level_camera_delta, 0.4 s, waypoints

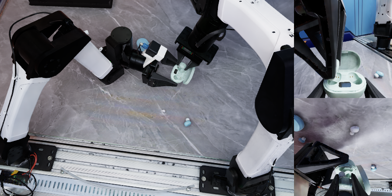R 105 579 375, -28 96 -7, 83 20 -52, 19. L 88 619 365, 93 0 -38, -37 10 -92, 58. Camera 701, 0 91 42, 100 0 0

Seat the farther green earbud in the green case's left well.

R498496503502501501494 L499504499499499501488
